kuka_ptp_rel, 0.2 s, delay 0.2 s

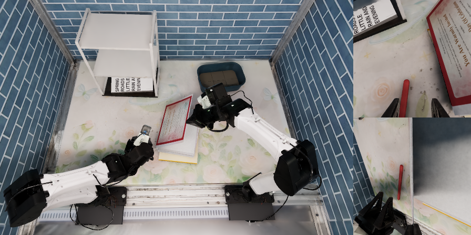R joints 30 84 63 -39 -31 50, 267 -57 176, 13 67 -74, -16 -72 -68, 0. L joints -61 59 22 -9 -38 -19, 219 132 109, 81 -17 -56, -33 -92 -20, 36. Camera -123 17 963, 46 -3 -89, -2 -100 2

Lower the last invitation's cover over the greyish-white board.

R: PTP_REL {A1 -2.29, A2 -1.42, A3 -5.25, A4 7.20, A5 -4.34, A6 0.06}
L: PTP_REL {A1 8.54, A2 3.20, A3 -2.40, A4 6.48, A5 8.55, A6 3.83}
L: GRIP(36.2)
